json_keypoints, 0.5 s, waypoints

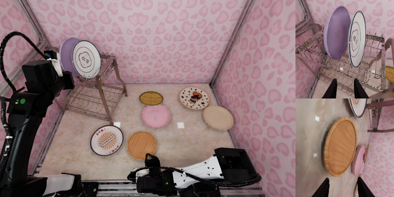R 126 -56 79, 80 29 -53, 51 13 85, 43. L 365 297 449, 93 11 -36, 11 -99 0, 30. Camera -130 -52 873, 64 0 -77, -1 -100 -1
{"right": {"points": [29.9, -90.5, 142.1, 109.3, -59.6, 52.0, 141.8, -51.5, 105.4]}, "left": {"points": [254.2, 283.8, 492.6, 368.1, 271.9, 448.9, 362.5, 321.2, 449.0]}}

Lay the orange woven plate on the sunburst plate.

{"right": {"points": [26.7, -91.7, 132.3, 108.5, -62.6, 43.9, 138.3, -51.4, 96.7]}, "left": {"points": [254.3, 283.7, 492.5, 368.2, 271.7, 448.8, 362.5, 321.3, 449.0]}}
